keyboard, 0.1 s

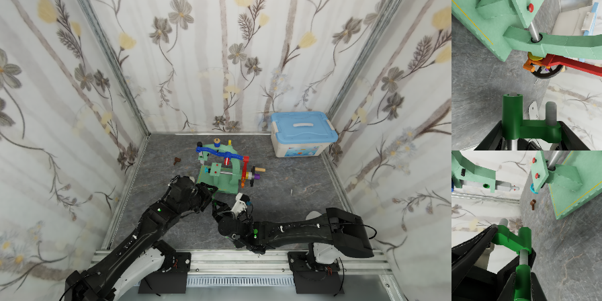R -41 708 301, -51 30 81, 31 94 -15, 14. L -54 701 341, 64 54 54, 41 -84 36, 51. Camera 897, 0 78 63, 100 0 0

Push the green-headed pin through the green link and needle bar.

R> x14 L> x14
